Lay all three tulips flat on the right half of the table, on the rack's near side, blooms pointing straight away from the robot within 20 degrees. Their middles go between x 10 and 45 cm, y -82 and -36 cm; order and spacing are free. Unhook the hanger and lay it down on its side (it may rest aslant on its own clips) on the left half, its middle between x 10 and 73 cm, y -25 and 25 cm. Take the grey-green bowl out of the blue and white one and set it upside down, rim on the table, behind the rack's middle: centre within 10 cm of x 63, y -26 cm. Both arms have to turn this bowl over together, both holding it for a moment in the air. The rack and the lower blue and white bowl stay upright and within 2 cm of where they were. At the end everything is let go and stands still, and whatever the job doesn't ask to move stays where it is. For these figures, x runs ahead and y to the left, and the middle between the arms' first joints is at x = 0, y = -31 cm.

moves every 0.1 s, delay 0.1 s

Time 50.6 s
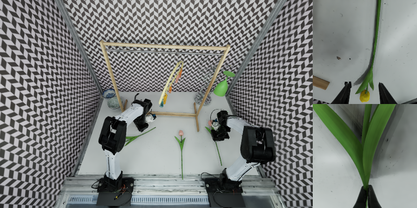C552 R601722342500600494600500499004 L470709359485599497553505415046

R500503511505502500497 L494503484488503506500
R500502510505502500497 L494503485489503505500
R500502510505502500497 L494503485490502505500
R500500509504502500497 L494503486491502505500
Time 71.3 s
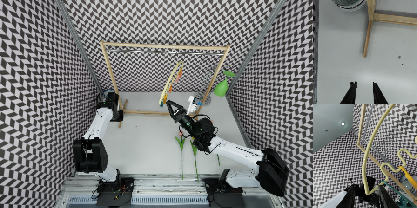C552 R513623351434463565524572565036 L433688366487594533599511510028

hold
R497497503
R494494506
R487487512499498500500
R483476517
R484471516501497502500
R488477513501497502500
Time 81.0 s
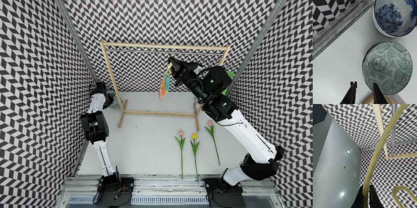C552 R512572363439473574464593505008 L406700406484590540569481570028

R493501504
R495500502
R499498500
R501497499
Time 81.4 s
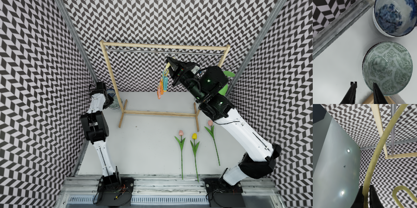C552 R510573364438472573464593505008 L406700406484590540569481570028

R501498499
hold
hold
hold
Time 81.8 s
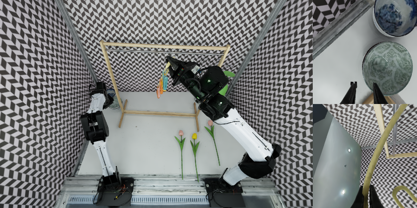C552 R510573364438471573463593505008 L406700406484590540569481570028

R501505500
R501510501
R501525499
R502535495
R505532491
R505521478505499497493
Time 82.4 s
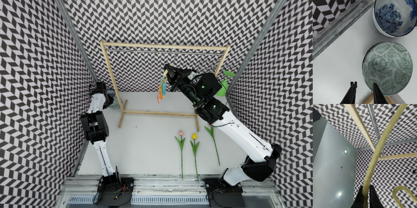C552 R509588366437478574468595501008 L406700406484590540569481570028

R505512468508497493493
R504507462510497490493
R500507458511494485493
R497514458512493480493
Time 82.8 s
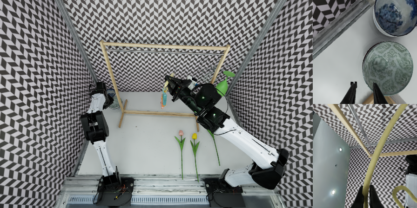C552 R510593358433479571475597505008 L406700406484590540569481570028

R494525459511492475493
R492536460510492471493
R490542462510491470493
R491546464510491469493
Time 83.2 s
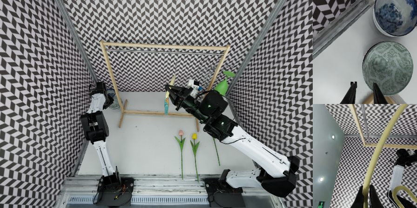C552 R509598346424487563494599514008 L406700406484590540569481570028

R492548465510491469493
R493549465510490469493
R494549466511489470493
R495550467511489470493
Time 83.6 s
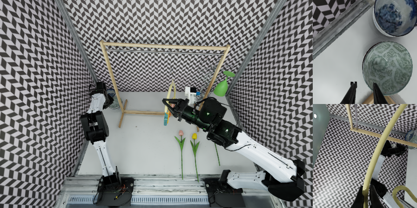C552 R506610336416502555518596523008 L406700406484590540569481570028

R496552468512488470493
R496552468512487470493
R497553470512487471493
R498553470512487471493
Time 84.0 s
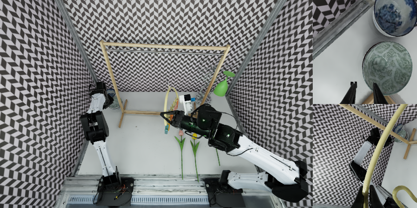C552 R504622328413519545537586535008 L406700406484590540569481570028

R499553471512486472493
R501553472512486472493 L500501501
R502553474513485472493 L497507504
R502554474513485472493 L495513508
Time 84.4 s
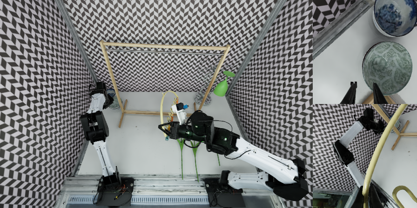C552 R502635320414535536550572549008 L406700406484590540569481570028

R502555475513484472493 L493521511
R501558477512484471493 L492529515
R502560480512484470493 L493532515
R503560481512484470493 L494531513
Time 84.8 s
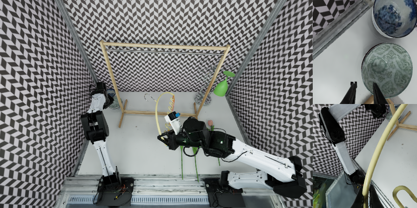C552 R501647313418551526554554564008 L406703408484590540569481570028

R505559481512483471493 L494522510
R507557482512483471493 L494516508
R508556484513484471493 L495515507
R509556485513484471493 L495515506
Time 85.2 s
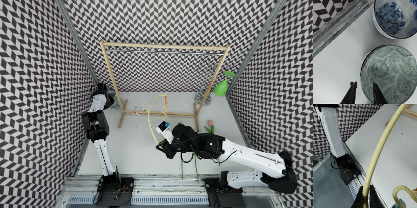C552 R500661307427567517552536577008 L405705409484590541569481570028

R510554487513483472493 L495516505
R511551489513483472493 L495516505
R512549490513483472493 L496514504
R512547490513482472493 L496508503
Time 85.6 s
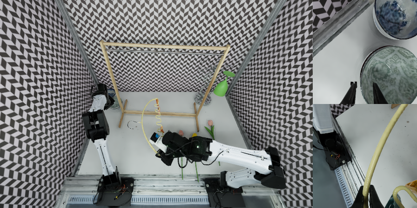C552 R500676302442581512544518588008 L405709409484590540569481570028

R512543491513482473493 L497500503501501500472
R512539492513482475493 L498495503502501500472
R512538493513482475493 L499495503502501500490
R513539494513481474493 L500497501
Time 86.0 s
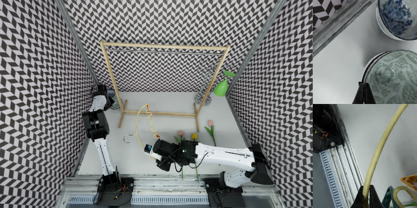C552 R500689298459591510529503596008 L404710410484590540569481569005

R514539496513482475493 L500494501
R515539496512483476493 L500492501
R516526499510488482493 L500492501
R514523501508492486493 L500489501
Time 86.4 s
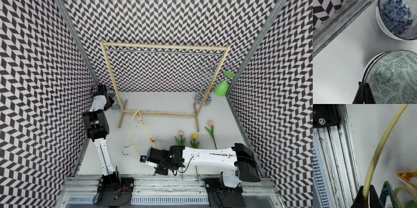C552 R501701296474596511512492599008 L404710409485590540570481569005

R513520503507495490493 L500488502
R513523503506496490493 L500486502
R514522501505497491493 L500488502
R515522500505498491493 L500491501
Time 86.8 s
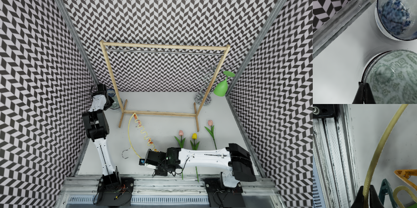C552 R500705296476596512508490599008 L404708410484590540570481569005

R514520500504498492493 L500492500
R513520501504499492493 L500492501
R513520501504499492493 L500492501
R515520501504499492493 L500492502
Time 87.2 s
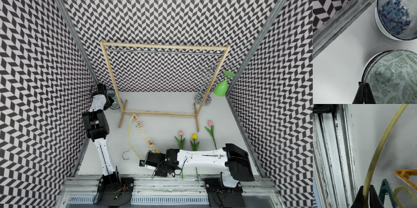C552 R500708296477596512508489599008 L404708410485591539570482569005

R515519501504499492493 L500492501
R515519501504499492493 L500493501
R514516501504499492493 L500494501
R515513501504499492493 L500494501
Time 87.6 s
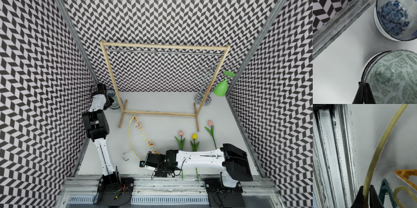C552 R500711296477596512507489599008 L404708410484590540570482569005

R515511501504499492527 L500495501
R516510501504499492527 L500495501
R517511500504499492520 L500496500
R519512498502499491500 L500496500
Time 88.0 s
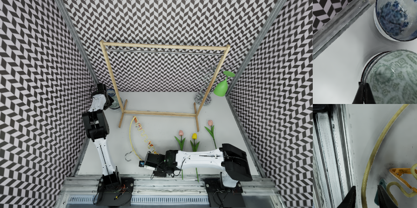C552 R499711297475596515508487599034 L404707410484590540570481569005

R519511497501499491500 L500496500
R515508497500500492500 L500496500
R511506498500500494500 L500496500
R507504498500500496500 L500496500
